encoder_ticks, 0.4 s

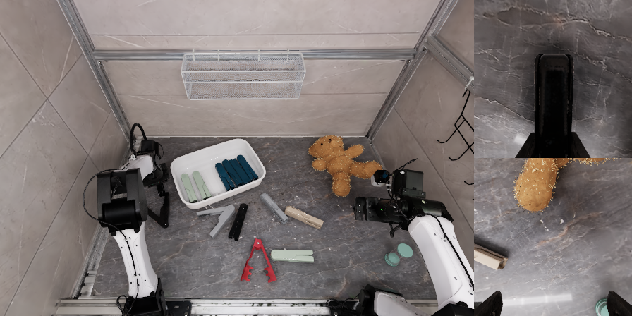R joints -12 63 51 -49 -3 -7, 265 -352 167, 48 -4 -88, -8 -100 0, 91. L joints 9 123 86 -32 -5 -14, 475 397 27, 32 15 -94, 41 -91 0, 26. Camera -111 65 879, 64 0 -77, 0 -100 -1
1915,2765,2625,1491,2008,1972,91,2152,3450,3024,1681,1985,1890,26

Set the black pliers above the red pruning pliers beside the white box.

1915,2765,2625,1491,2008,1972,91,2154,3450,3024,1682,1986,1891,17
